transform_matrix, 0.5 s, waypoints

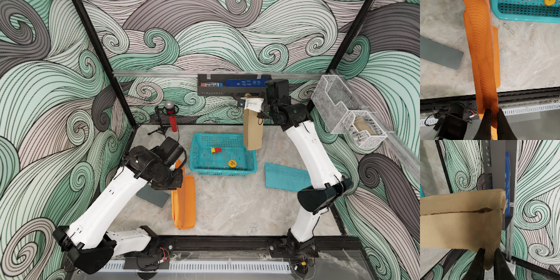R 472 -168 422, 89 0 -45, 45 -8 89, 9. L 167 182 265, 20 -15 -97, -3 -99 15, 9. Camera -132 52 881, 65 0 -76, 0 -100 1
right matrix: 0.036 0.452 0.891 0.472 0.997 -0.079 0.000 -0.168 0.070 0.888 -0.454 0.422; gripper: 0.009
left matrix: 0.979 -0.034 0.199 0.167 -0.003 -0.988 -0.152 0.182 0.202 0.149 -0.968 0.265; gripper: 0.009

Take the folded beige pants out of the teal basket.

right matrix: -0.008 0.543 0.840 0.491 1.000 0.010 0.002 -0.310 -0.008 0.840 -0.543 0.404; gripper: 0.000
left matrix: 0.998 0.022 0.063 0.181 0.025 -0.999 -0.036 0.090 0.063 0.037 -0.997 0.127; gripper: 0.000
